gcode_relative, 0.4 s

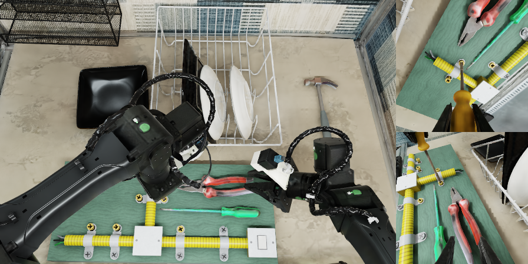R 229 -152 144, 28 80 -54, 92 -38 -9, 30. L 212 55 192, -2 0 -100, -81 -58 1, 24. Camera 14 -6 881, 42 -3 -91, -3 -100 2

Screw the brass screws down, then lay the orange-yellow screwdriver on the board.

T1 G91 G1 X0.0 Y0.0 Z0.0 A0.0 B0.0 C0.0 S29.6
T2 G91 G1 X-1.2 Y-0.4 Z-6.5 A-0.2 B0.1 C-3.3 S0.0
